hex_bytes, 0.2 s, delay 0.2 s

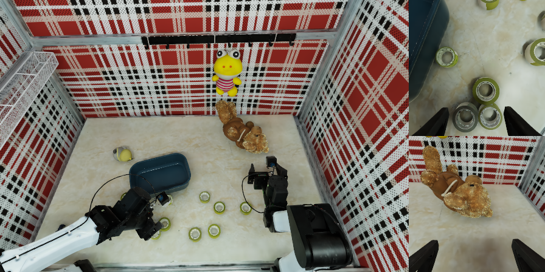R 224 791 486, 3 24 97, 100 -4 -2, 86. L -187 827 298, 35 87 34, 61 7 -79, 65. Camera 904, -1 78 63, 100 1 0

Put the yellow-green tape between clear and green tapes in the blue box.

8008008008008008000007FF7EE7EB8068087FE439
